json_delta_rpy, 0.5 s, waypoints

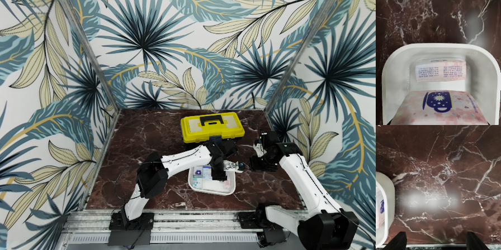R 204 -298 154, 15 -1 -99, -1 -100 0, 60. L 191 -127 117, -4 -34 -94, -99 13 -1, 64. Camera -109 59 880, 63 -2 -78, -1 -100 2

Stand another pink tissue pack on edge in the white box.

{"right": {"position": {"x": 0.3, "y": 0.0, "z": 0.1}}, "left": {"position": {"x": -0.9, "y": -6.0, "z": -70.3}, "rotation": {"roll": 0.8, "pitch": 0.5, "yaw": -1.2}, "grip": 0.56}}
